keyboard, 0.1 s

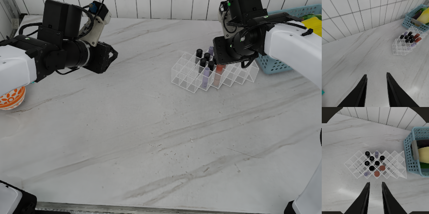R 167 573 571, -12 81 57, 98 0 21, 29. L -143 538 542, 37 65 66, 88 -1 -47, 41. Camera 728, -1 82 57, 100 1 0

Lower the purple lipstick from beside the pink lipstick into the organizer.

R> r1 x1
